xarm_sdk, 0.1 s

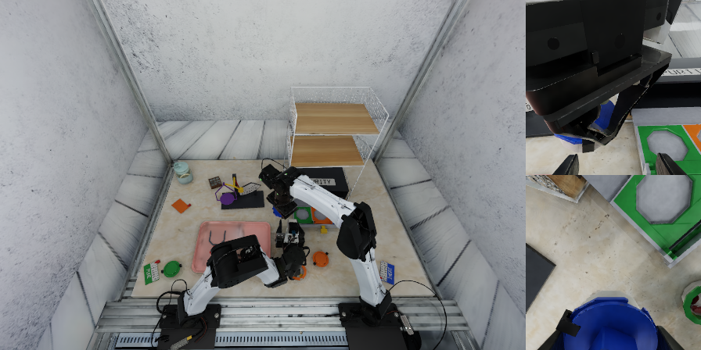R 351 -16 127, 20 0 -98, -76 -62 -16, 64. L 296 -44 109, 100 -1 -2, -2 -100 -4, 56. Camera -135 56 890, 66 0 -75, -1 -100 0
right.set_servo_cartesian([350.8, -15.6, 126.7, -170.9, -7.2, -51.9])
right.set_gripper_position(588)
left.set_servo_cartesian([295.5, -44.0, 108.6, -119.6, -87.7, -61.3])
left.set_gripper_position(512)

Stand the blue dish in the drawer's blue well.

right.set_servo_cartesian([349.5, -19.7, 129.2, -171.2, -7.6, -51.3])
right.set_gripper_position(486)
left.set_servo_cartesian([257.4, -27.3, 114.0, -150.3, -87.0, -30.3])
